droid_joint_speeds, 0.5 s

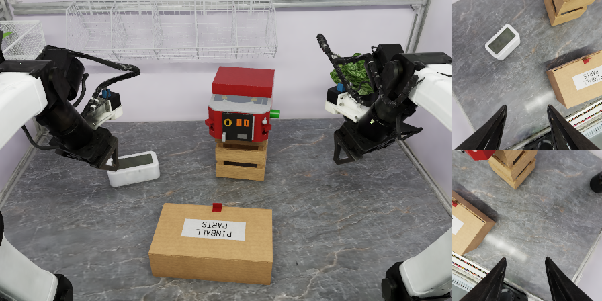R joints 4 70 72 -68 -10 -24, 268 -255 211, 37 21 -91, 49 -87 0, 60. L joints -5 71 71 -67 10 22, 270 249 209, 36 -21 -91, -49 -87 0, 60. Camera -357 22 678, 81 -3 -58, -4 -100 0

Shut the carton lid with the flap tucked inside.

done
